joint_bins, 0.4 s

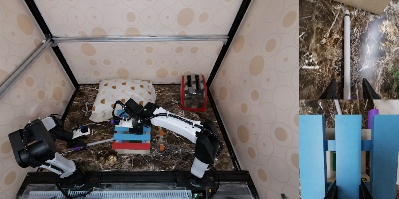R joints 56 97 85 -55 -1 -34, 220 30 179, 20 35 -92, 98 -4 20, 32. L joints 33 91 48 -64 31 113, 197 326 63, 6 -58 -81, -97 -23 9, 41. Camera -151 -56 866, 64 -1 -76, -1 -100 0

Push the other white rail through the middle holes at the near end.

128 128 128 128 128 128 58 127 129 129 127 127 128 108
